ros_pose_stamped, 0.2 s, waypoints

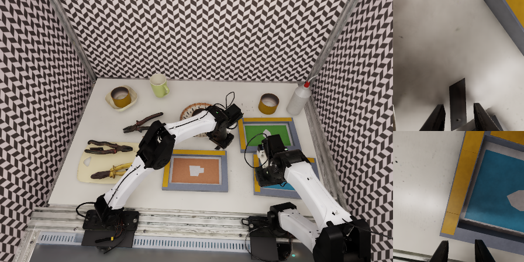R 154 -265 80, 15 4 -99, 21 -98 -1, 26. L 345 -109 20, 16 -14 -98, -61 -79 1, 29. Camera -191 -28 926, 55 3 -84, 4 -100 -1
right_pose: {position: {x: 0.1540, y: -0.2647, z: 0.0805}, orientation: {x: -0.991, y: -0.105, z: -0.078, w: 0.011}}
right_gripper: {position: 0.0261}
left_pose: {position: {x: 0.3449, y: -0.1088, z: 0.0197}, orientation: {x: 0.942, y: -0.320, z: 0.097, w: 0.040}}
left_gripper: {position: 0.0287}

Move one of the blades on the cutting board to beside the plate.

right_pose: {position: {x: 0.1538, y: -0.2645, z: 0.0804}, orientation: {x: -0.991, y: -0.105, z: -0.078, w: 0.011}}
right_gripper: {position: 0.0263}
left_pose: {position: {x: 0.3431, y: -0.1062, z: 0.0550}, orientation: {x: 0.942, y: -0.321, z: 0.098, w: 0.034}}
left_gripper: {position: 0.0282}
